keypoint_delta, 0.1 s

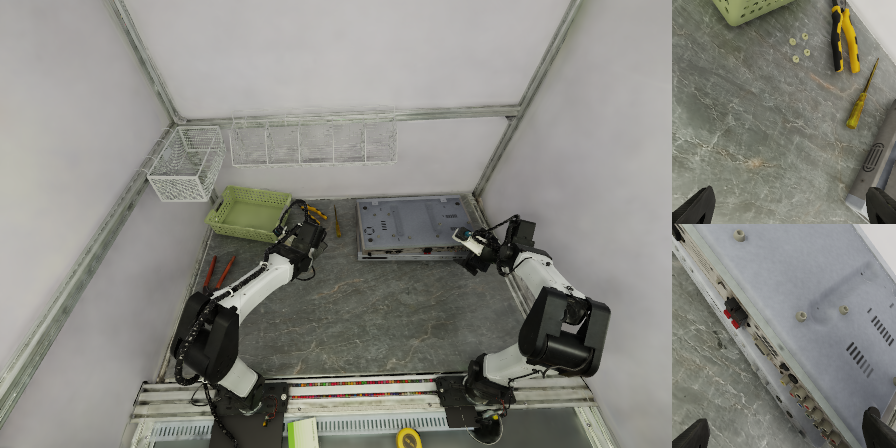R 408 753 502, -35 70 63, 56 -38 73, 91. L -112 741 490, -8 76 64, 71 -41 57, 91. Camera 885, -1 77 63, 100 2 0

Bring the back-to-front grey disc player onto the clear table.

R523486523545534443465527477 L558487519512526478568534434
